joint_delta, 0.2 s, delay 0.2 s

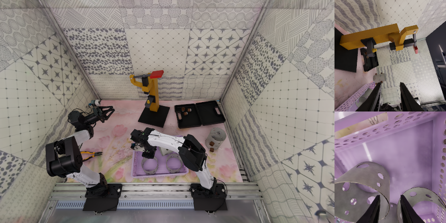R joints 62 117 96 -68 1 -17, 189 40 78, 0 1 -100, 98 -21 0, 34. L joints 20 94 49 57 76 -90, 399 284 280, 56 -82 7, -19 -5 98, 32. Camera -118 -60 895, 63 -1 -78, 0 -100 1

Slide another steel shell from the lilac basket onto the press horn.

R499505478514500489501 L500500500500500500499
